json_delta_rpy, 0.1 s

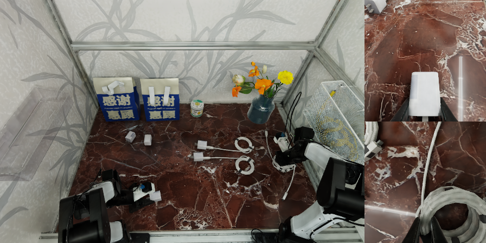R 337 -382 40, 32 7 -94, 18 -98 -1, 15. L 168 214 21, 19 -78 -60, -97 -24 1, 35. Camera -111 84 875, 63 -1 -77, 0 -100 1

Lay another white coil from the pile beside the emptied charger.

{"right": {"position": {"x": -1.1, "y": 1.1, "z": 11.6}, "rotation": {"roll": -0.1, "pitch": 0.1, "yaw": -0.2}, "grip": 0.00}, "left": {"grip": 0.00}}
